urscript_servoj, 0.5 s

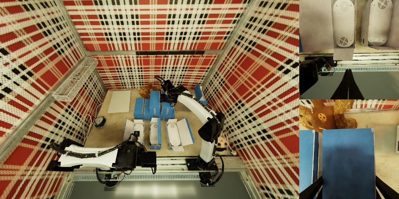R joints 32 114 113 -64 16 30, 429 -92 206, 49 -1 -87, -4 -100 -2, 81. L joints -92 70 69 -88 -17 -91, 46 126 189, 28 0 -96, -2 -100 0, 0. Camera -50 53 799, 63 0 -77, -1 -100 -1
servoj([0.5551, 1.9829, 1.9779, -1.1141, 0.2765, 0.5314]) # right
rq_move(32) # right
servoj([-1.5989, 1.2275, 1.2054, -1.5435, -0.2933, -1.5843]) # left
rq_move(255) # left

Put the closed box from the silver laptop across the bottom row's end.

servoj([0.5488, 2.0135, 1.9588, -1.0989, 0.2762, 0.5336]) # right
rq_move(2) # right
rq_move(254) # left
